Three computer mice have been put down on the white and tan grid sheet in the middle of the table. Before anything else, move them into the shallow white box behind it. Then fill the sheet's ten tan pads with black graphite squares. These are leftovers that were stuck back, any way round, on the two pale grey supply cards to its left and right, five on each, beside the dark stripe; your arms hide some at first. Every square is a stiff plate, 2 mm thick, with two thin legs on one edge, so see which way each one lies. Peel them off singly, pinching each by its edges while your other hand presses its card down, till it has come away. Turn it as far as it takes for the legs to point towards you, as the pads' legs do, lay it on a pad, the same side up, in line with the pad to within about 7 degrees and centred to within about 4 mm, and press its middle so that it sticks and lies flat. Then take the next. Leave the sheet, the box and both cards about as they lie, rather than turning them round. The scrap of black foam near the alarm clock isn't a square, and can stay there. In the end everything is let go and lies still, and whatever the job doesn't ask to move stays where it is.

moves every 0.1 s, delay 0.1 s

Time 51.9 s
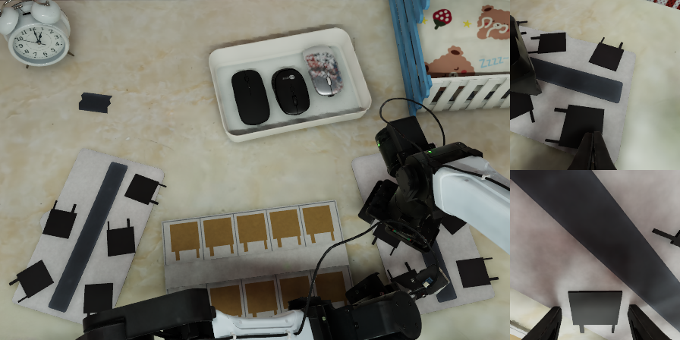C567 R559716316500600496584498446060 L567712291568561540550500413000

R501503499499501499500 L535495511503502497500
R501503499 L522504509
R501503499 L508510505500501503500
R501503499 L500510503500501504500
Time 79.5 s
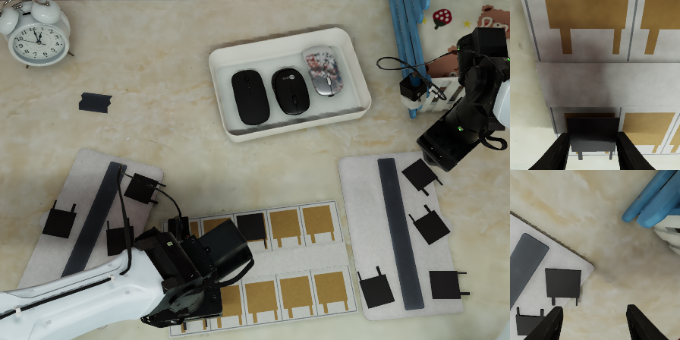C567 R583705349503599510575491566058 L479714285500600500599500513043

L496507499498500502500
L497506498
L497505499
L498503499
L499502499
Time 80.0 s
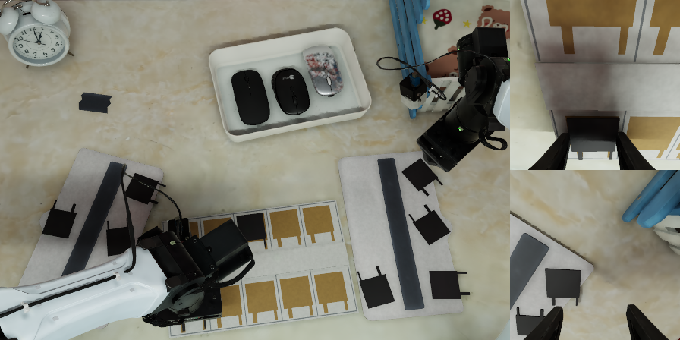C567 R583705349503599510575491566058 L479715285499600499599501513043

L499502499
L499502498
L499501498
hold
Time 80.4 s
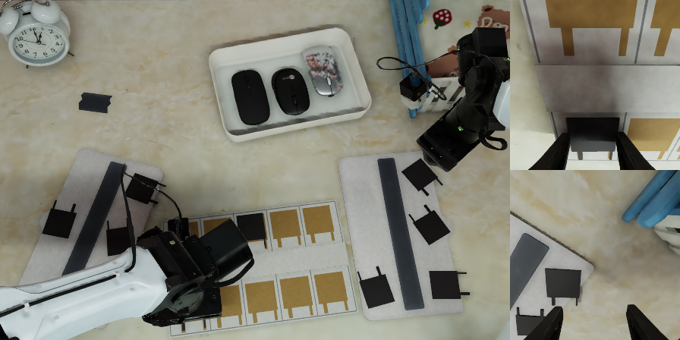C567 R583705349503599510575491566058 L478715285499600499599501513043

hold
hold
R496494493500495500500 L499500499500500500514
R492487486500490499500 L499500499500500500508
R485483474502480499507 L503490502503500497500
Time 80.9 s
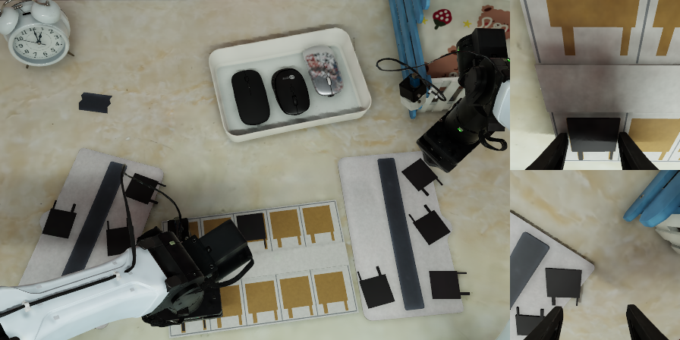C567 R583706347503600508573492568058 L478715285498600499599502513053

R480476467504472498507 L508481505506500492500
R470477457506461498511 L509476506507500491500
R465482453507454497507 L510474507508500490500
R465495450507451497510 L507483505505500494500
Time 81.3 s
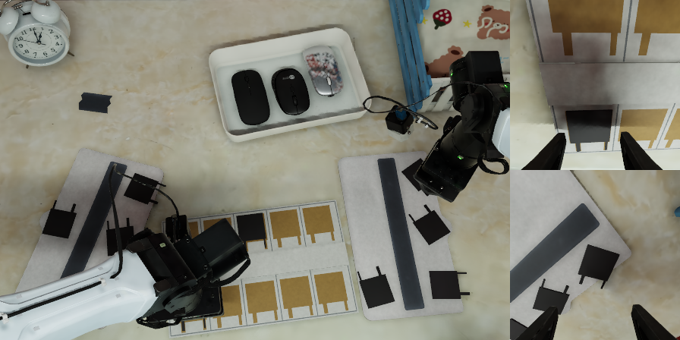C567 R578703335502599510553490584069 L480712286504600503599496513051

R466503452507450497507 L504490503503500496500
R472514461504457497507 L503497501501500499460
R477522469501465497500 L503501500499500501460
R486521484498478498500 L502504499498500502470
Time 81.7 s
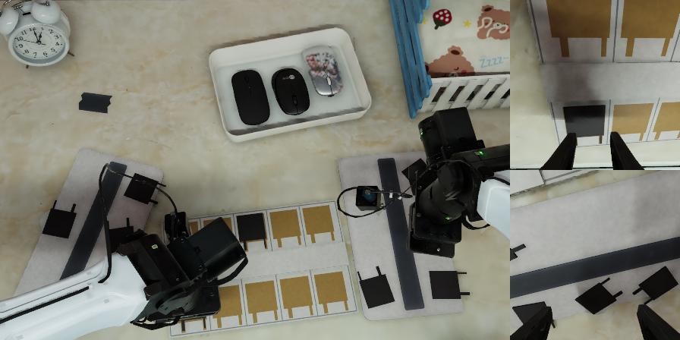C567 R568706317500599510509490599079 L480710287507600505599493513021

R493516494498487498500 L500507499498500503489
R497512501497494499500 L500507499498500503500
R498513499496496499500 L500507499498500503500
R499512496495497498500 L499510499497500504500
